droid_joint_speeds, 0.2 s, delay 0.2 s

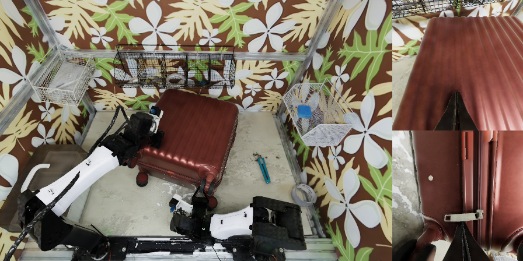R joints 79 90 31 2 77 -31, 205 -78 106, 98 -5 -21, 21 -7 98, 0. L joints -34 85 79 -32 -9 -7, 382 89 258, 72 -28 -63, -37 -93 -1, 0. Camera -110 -55 899, 62 0 -79, 0 -100 1

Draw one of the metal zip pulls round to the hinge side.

[-0.02, 0.37, 0.35, -0.01, 0.06, 0.02, 1.00, 0.00, 0.00, 0.00, 0.00, 0.00, 0.00, 0.99]
